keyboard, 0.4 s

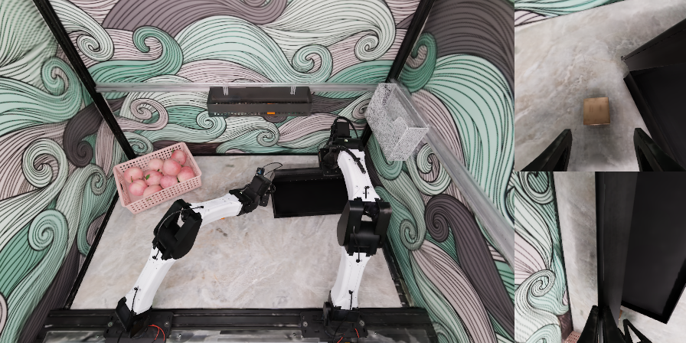R 253 710 623, -6 88 47, 7 47 -88, 4. L 4 855 607, 16 67 72, 97 3 -25, 58. Camera 902, 0 76 65, 100 0 0

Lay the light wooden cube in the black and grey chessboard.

R> a1 f1 w1 e1 j1 x4 L> r1 x1
